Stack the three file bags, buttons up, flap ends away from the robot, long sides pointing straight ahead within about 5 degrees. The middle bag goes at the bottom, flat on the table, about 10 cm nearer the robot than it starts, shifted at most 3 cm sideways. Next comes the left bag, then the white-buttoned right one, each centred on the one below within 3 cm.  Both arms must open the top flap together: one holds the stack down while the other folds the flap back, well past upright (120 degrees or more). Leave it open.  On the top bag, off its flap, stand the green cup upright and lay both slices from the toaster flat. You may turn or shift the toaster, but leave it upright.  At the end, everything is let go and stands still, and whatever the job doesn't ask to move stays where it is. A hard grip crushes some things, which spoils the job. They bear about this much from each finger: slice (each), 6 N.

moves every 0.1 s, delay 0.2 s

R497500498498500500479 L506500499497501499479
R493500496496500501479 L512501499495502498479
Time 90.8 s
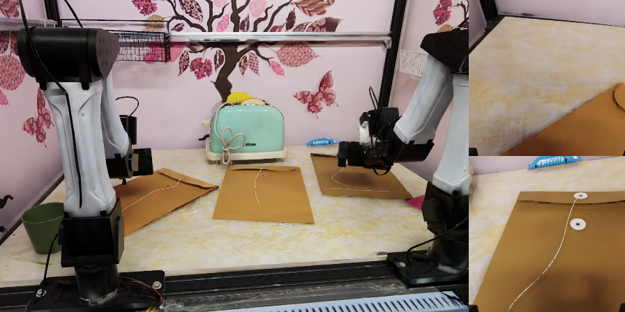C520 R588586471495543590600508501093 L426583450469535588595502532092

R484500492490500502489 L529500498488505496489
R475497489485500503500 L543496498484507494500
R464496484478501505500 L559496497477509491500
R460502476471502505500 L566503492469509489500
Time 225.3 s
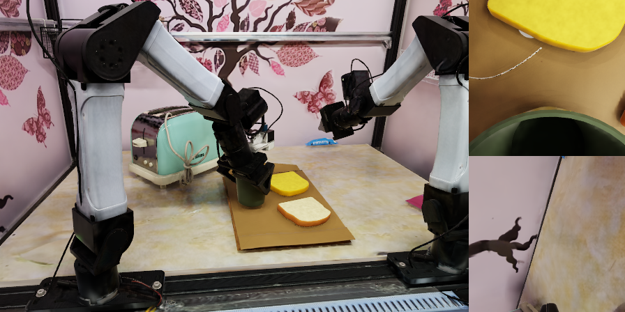C520 R568569492471546584531587462000 L512589427531588536575500434079

L502509498
L501509498
L501508498
L501505498
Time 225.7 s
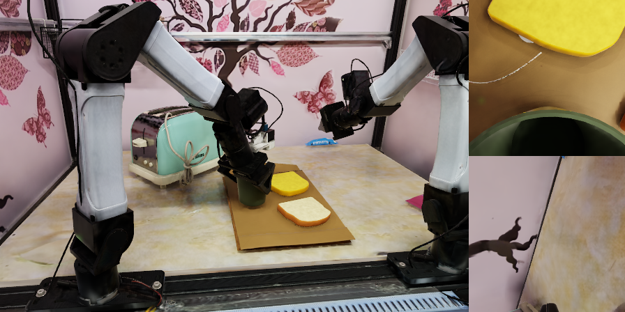C520 R568569492471546584531587462000 L513588427532587537575500434079

L501504498
L500503498
L499503498
L499503498
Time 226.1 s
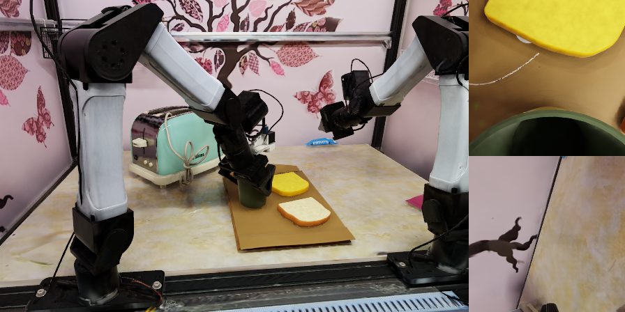C520 R568569492471546584531587462000 L513590427533587537575500434079

L499503498
L499502498
L499502498
L499502498
L498502498
L498502498
L498502498
L498502498
L498502498
L498502498
L499501498
L499501498
L499501498
L499501499500500501514
L499501499500500501512
L500499501501500500508
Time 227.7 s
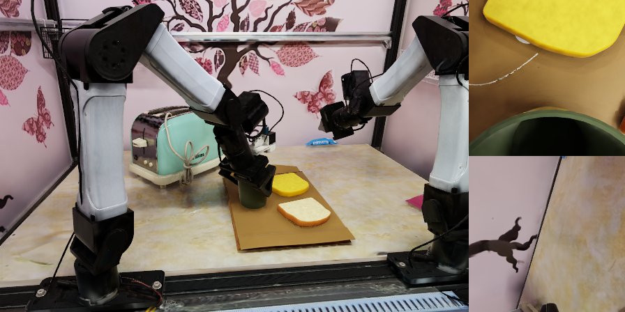C520 R568569492471546584531587462000 L513590427533587536575500433082

L502494506502500498500
L503493507503500498500
L503493507503500498500
L504493506503500498500
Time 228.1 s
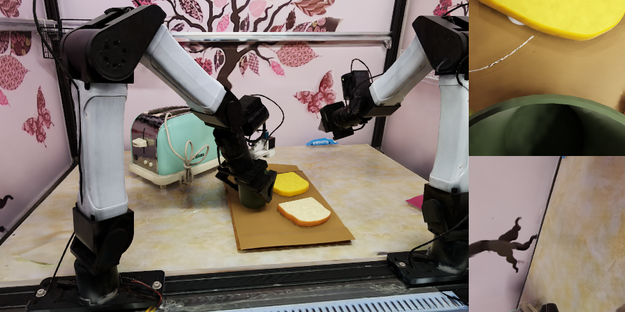C520 R568569492471546584531587462000 L512592425531589534574500433091

L504493506503500498500
L504493505503500498500
L503494504
L500490501
L497485498
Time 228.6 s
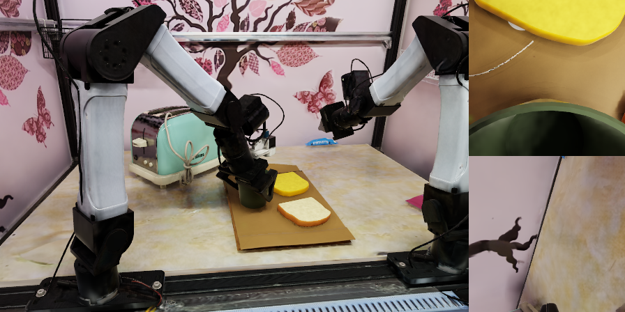C520 R568569492471546584531587462000 L513592426532588535574500433091

L491471492
L486460486
L481447480
L478441476
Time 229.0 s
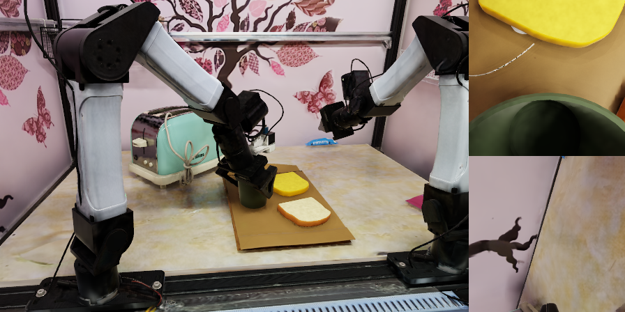C520 R568569492471546584531587462000 L512588425533587536574500433091

L476444475498500502500
L475450474496500504500
L477467477495500505500
L480481480495500506500
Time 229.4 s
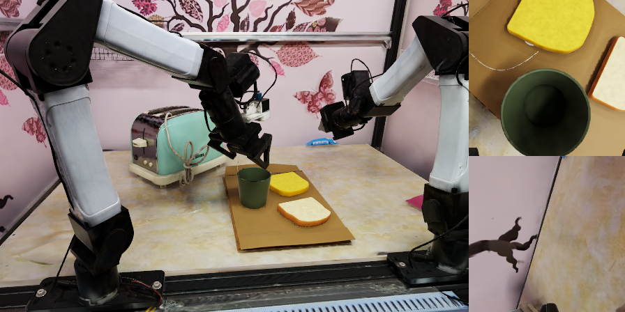C520 R568569492471546584531587462000 L509567420537584540574499433091

L484495485495500506500
L488501489496500505500
L492500493497500503500
L494499496
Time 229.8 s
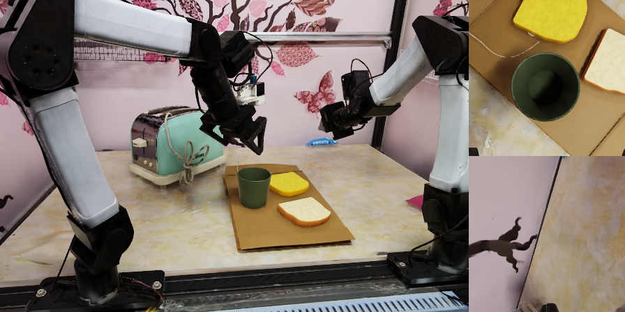C520 R568569492471546584531587462000 L505560416535586538574499433091

L495498497
L496497498
L496497499
L497497500
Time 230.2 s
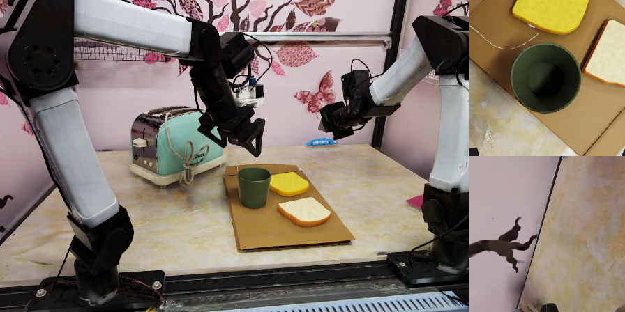C520 R568569492471546584531587462000 L504560415533588536574499433091

L498498500
hold
hold
hold
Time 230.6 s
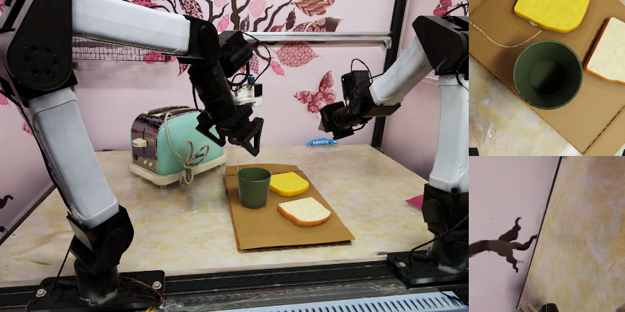C520 R568569492471546584531587462000 L503560415532588536574500433091

hold
hold
hold
hold
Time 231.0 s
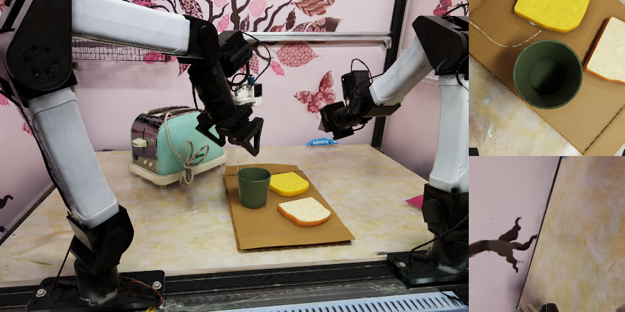C520 R568569492471546584531587462000 L503560415532588536574500433091

hold
hold
hold
hold
